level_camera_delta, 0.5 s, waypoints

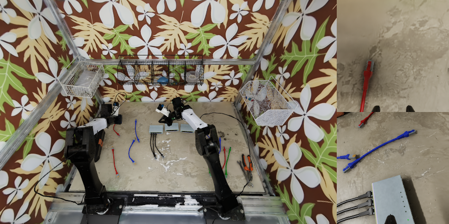R -70 788 591, -80 59 6, 22 20 95, 0. L -373 808 641, 4 74 67, 99 4 -11, 24. Camera 886, -1 76 65, 100 2 0

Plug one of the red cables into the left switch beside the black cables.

R510528496491501488500 L464512511494514496501
